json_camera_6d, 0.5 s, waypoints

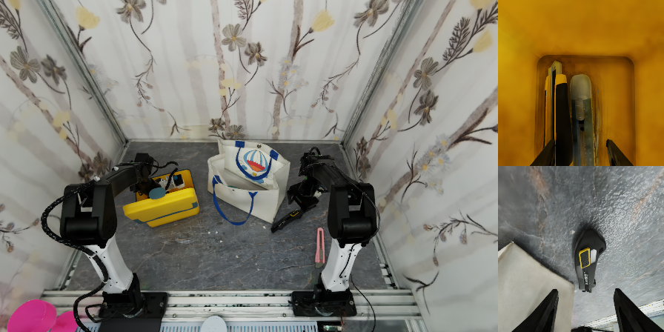R 185 165 923, -24 71 66, 53 67 -52, 58. L -333 141 958, 29 50 81, 35 73 -58, 54. Camera 891, 2 -63 -78
{"right": {"position": [0.185, 0.165, 0.923], "rotation": [0.812, -0.231, 0.536, 0.534, 0.665, -0.522], "gripper": 0.058}, "left": {"position": [-0.333, 0.141, 0.958], "rotation": [0.890, -0.454, -0.039, 0.349, 0.735, -0.582], "gripper": 0.054}}

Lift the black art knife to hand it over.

{"right": {"position": [0.179, 0.202, 0.962], "rotation": [0.828, -0.219, 0.517, 0.509, 0.681, -0.527], "gripper": 0.057}, "left": {"position": [-0.290, 0.088, 0.886], "rotation": [0.608, -0.789, 0.091, 0.634, 0.413, -0.653], "gripper": 0.055}}
